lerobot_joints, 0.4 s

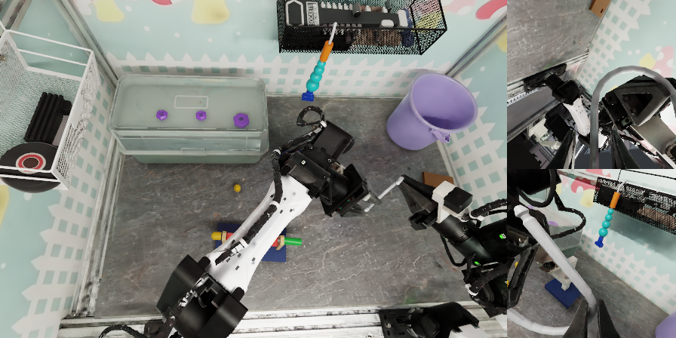R joints 7 48 28 13 -27 -21, 304 -189 264, 82 56 -10, 56 -76 32, 7. L joints -41 111 100 -41 60 -78, 259 -109 244, -32 -86 -40, 44 -51 74, 29. Camera 127 179 750, 40 -8 -91, -4 -100 7
{"right_j1.pos": 7.1, "right_j2.pos": 47.8, "right_j3.pos": 28.4, "right_j4.pos": 13.4, "right_j5.pos": -27.0, "right_j6.pos": -20.6, "right_grip.pos": 8, "left_j1.pos": -41.4, "left_j2.pos": 111.3, "left_j3.pos": 99.6, "left_j4.pos": -41.0, "left_j5.pos": 59.5, "left_j6.pos": -77.9, "left_grip.pos": 31}

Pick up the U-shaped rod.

{"right_j1.pos": 7.1, "right_j2.pos": 47.8, "right_j3.pos": 28.4, "right_j4.pos": 13.4, "right_j5.pos": -27.0, "right_j6.pos": -20.6, "right_grip.pos": 0, "left_j1.pos": -41.5, "left_j2.pos": 111.1, "left_j3.pos": 98.3, "left_j4.pos": -37.8, "left_j5.pos": 58.5, "left_j6.pos": -80.3, "left_grip.pos": 30}
